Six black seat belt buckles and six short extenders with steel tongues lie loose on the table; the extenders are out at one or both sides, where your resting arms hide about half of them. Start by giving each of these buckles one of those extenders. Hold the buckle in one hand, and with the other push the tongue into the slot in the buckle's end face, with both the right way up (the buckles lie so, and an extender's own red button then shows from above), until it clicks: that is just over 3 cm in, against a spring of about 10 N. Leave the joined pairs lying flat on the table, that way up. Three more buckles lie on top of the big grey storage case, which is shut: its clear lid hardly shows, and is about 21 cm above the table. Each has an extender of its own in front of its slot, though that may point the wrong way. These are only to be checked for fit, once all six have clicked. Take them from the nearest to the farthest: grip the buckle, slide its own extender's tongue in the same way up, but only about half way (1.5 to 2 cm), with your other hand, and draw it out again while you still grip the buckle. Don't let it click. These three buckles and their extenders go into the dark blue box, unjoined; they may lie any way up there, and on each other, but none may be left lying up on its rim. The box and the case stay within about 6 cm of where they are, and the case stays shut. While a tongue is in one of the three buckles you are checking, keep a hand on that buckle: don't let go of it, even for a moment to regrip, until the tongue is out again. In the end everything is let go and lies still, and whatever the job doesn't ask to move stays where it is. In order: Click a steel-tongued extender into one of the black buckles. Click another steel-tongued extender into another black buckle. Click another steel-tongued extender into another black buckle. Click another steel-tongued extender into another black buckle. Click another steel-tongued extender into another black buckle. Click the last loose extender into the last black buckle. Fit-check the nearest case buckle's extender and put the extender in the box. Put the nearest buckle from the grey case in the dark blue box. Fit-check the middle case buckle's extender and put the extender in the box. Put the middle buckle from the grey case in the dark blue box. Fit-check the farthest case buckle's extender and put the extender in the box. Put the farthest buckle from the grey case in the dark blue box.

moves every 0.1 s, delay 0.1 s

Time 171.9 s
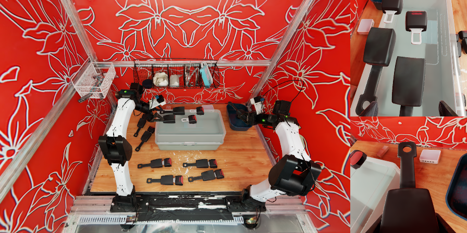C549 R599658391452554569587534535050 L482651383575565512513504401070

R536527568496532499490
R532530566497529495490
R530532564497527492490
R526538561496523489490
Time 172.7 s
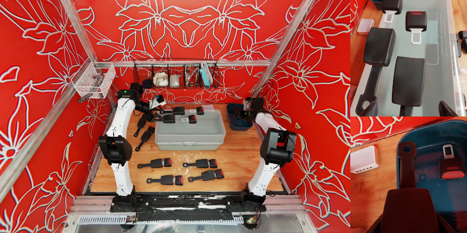C549 R610689418489574566596524488050 L482651383575565512513504401070

R510523517502506494490
R507507515505503496490
R504501513506502497490
R502502512505501498490
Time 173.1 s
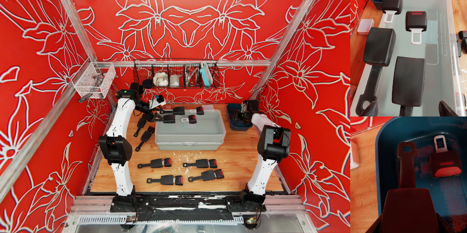C549 R613697420497577564597519482050 L482651383575565512513504401070

R501503510504501499490
R500503509504500499490
R500503509503500499490
R500511508
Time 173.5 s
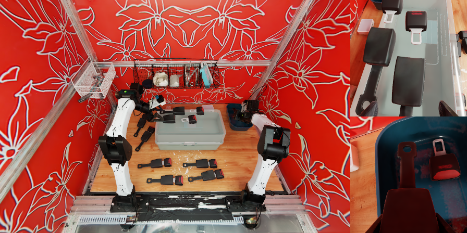C549 R613697421498575566597519482050 L482651383575565512513504401070

R500519506
R500524503
R500526502
R500524502
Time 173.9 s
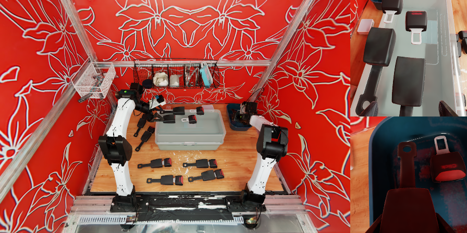C549 R613704422498576565597519482050 L482651383575565512513504401070

R500522504
R500515504
R500509505
R499507502
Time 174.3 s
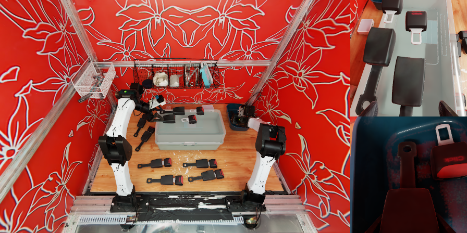C549 R613709423498575567597518482050 L482651383575565512513504401070

R499506500
R499506499
R499506499
R499506498
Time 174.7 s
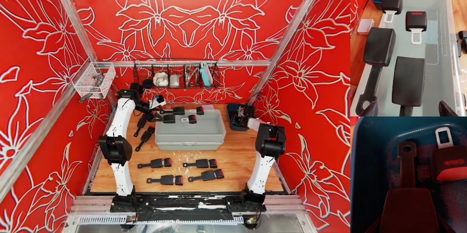C549 R614709423498574567597518482050 L482651383575565512513504401070

R499506498
R499506498
R499506498
R498505498
R498505497
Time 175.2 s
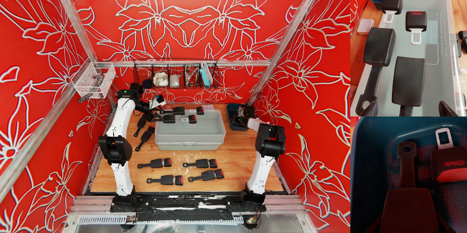C549 R614709423499573568597518482050 L482651383575565512513504401070

R498505497
R498505497
R499505497
R499504497
R499504497
R499503497
R499503497
